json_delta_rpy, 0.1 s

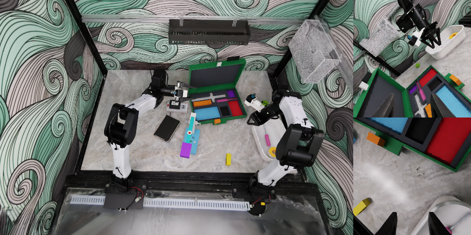R 321 -312 122, 12 36 -93, 62 -76 -21, 41. L 406 -13 231, -3 -100 -8, -74 8 -67, 45. Camera -159 45 956, 50 3 -86, 3 -100 -1

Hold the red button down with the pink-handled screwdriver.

{"right": {"position": {"x": -6.0, "y": -10.9, "z": -2.5}, "rotation": {"roll": -1.2, "pitch": 0.5, "yaw": -2.6}}, "left": {"grip": 0.50}}
